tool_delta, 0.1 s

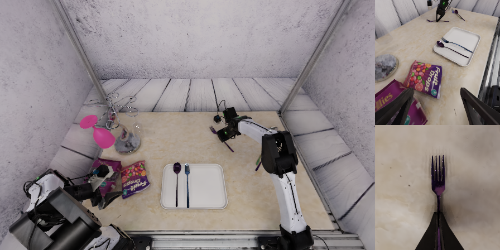R 196 785 594, -21 92 34, 85 0 53, 4. L -293 649 257, 67 57 47, 57 0 -82, 83. Camera 800, 0 75 66, 100 1 0

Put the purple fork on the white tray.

R511500468500499500496 L500500500500500500501
